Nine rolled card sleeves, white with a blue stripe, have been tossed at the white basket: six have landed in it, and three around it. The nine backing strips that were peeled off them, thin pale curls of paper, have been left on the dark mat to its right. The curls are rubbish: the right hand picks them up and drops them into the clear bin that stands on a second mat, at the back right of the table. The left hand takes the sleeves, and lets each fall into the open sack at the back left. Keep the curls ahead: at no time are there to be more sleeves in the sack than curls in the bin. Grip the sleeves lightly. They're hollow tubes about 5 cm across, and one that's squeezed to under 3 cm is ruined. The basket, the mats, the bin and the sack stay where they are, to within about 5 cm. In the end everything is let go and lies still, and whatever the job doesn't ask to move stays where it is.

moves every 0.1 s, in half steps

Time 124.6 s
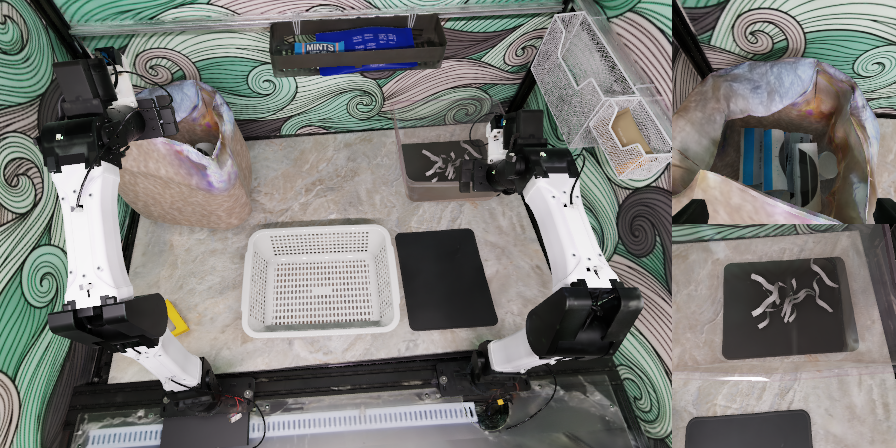C561 R578673372500586552600500499092 L406630381486559580598500517092

L505488420486500497500
L505490450492500498500
L504486464
L506480470
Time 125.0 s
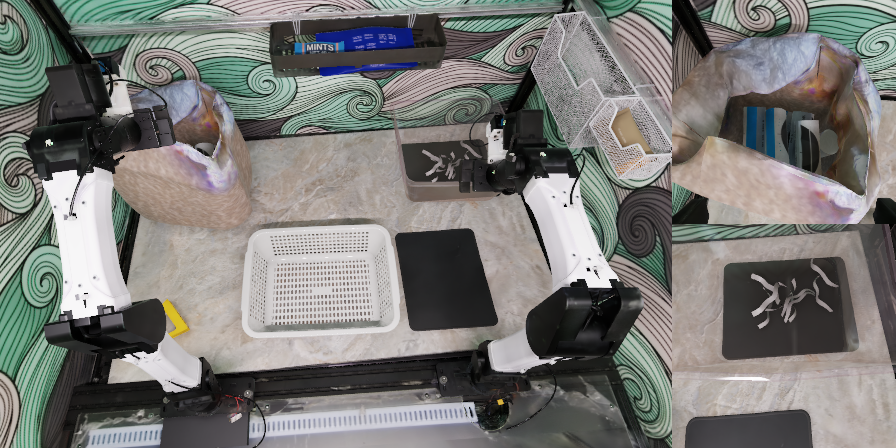C561 R578673372500586552600500499092 L406631374487565575598500518092

L506476474
L506474474
L505474476
L505478478
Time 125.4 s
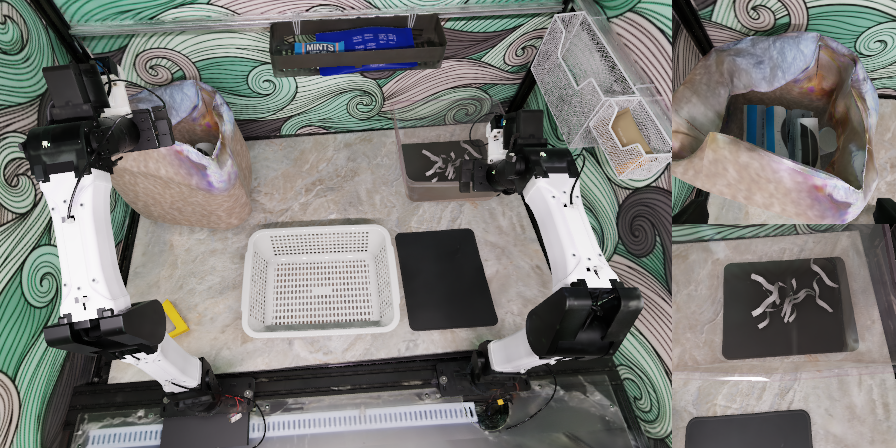C561 R578673372500586552600500499092 L406630373487565575598499518092

L503484484
L502492492
hold
L500506504
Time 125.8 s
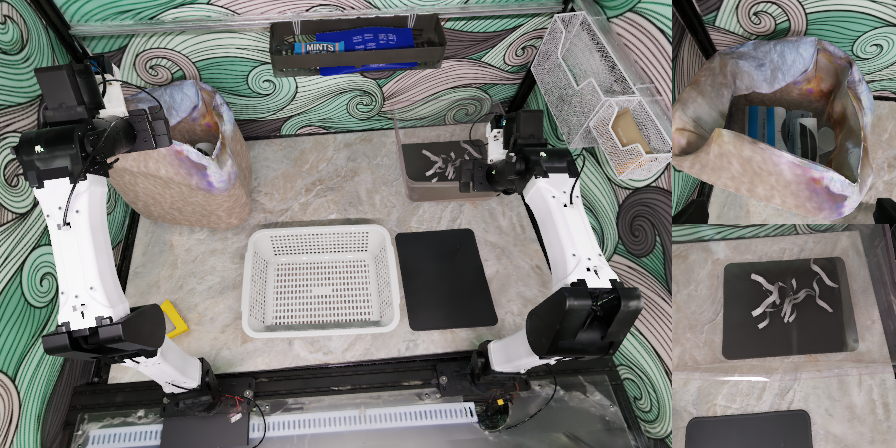C561 R578673372500586552600500499092 L406628371487564576598499518092

L500506504
L500506504
L500506504
L500506504
L500506504
L500506504
L500506504
L500504504
L500504504
L500504504
L500504504
L500504504
L500504504
L500504504
L500504504
L500504504
hold
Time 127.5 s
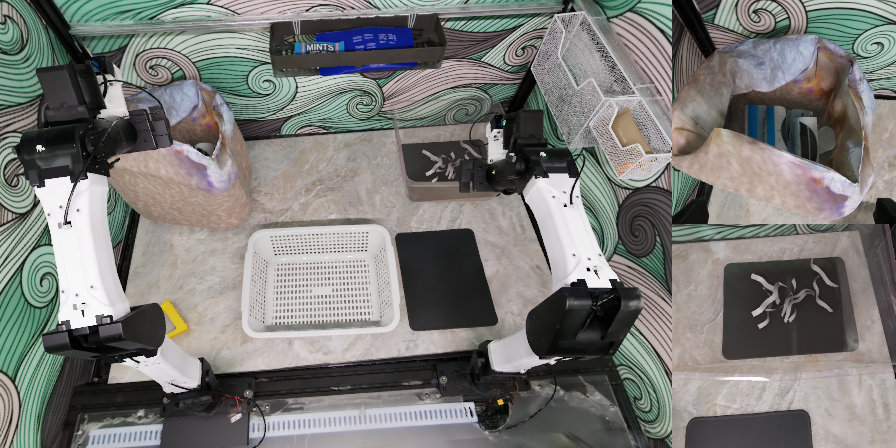C561 R578673372500586552600500499092 L406628371487564576598499518092

hold
hold
hold
hold
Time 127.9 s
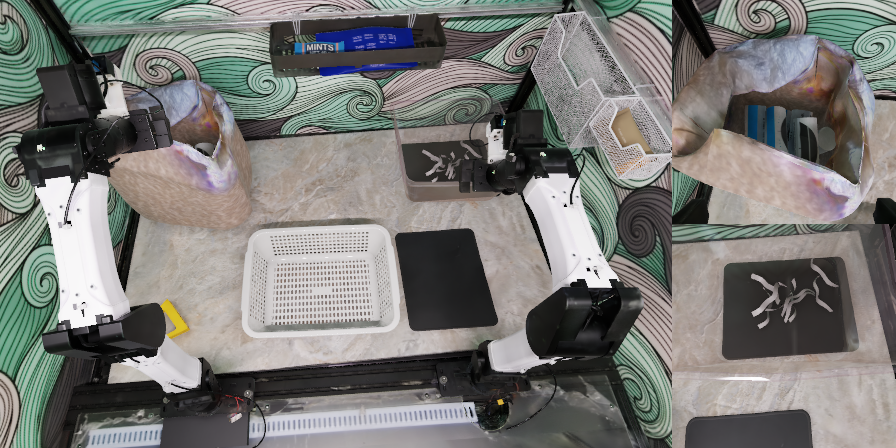C561 R578673372500586552600500499092 L406628371487564576598499518092

hold
hold
hold
hold
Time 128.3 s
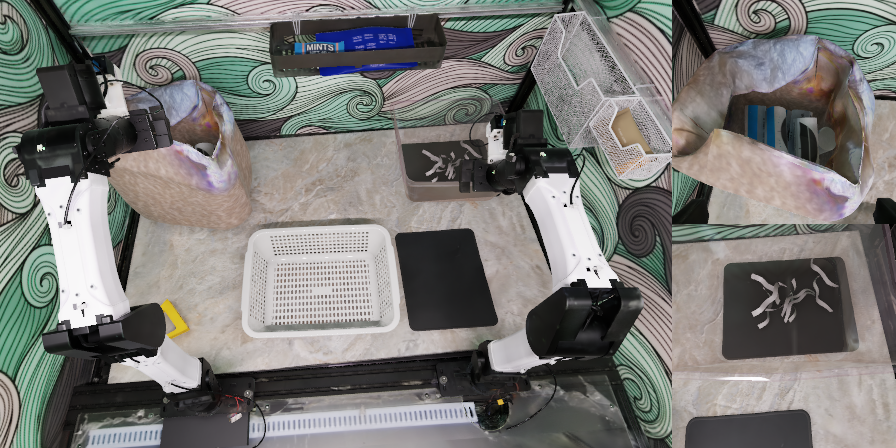C561 R578673372500586552600500499092 L406628371487564576598499518092

done
